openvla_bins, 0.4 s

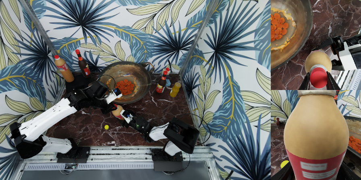R -100 164 810, -81 -42 42, 57 -73 37, 66. L -128 100 719, 49 29 82, 53 65 -55, 28. Camera 902, 4 -59 -81

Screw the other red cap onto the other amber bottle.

128 128 128 128 128 128 71 128 126 129 129 127 126 0
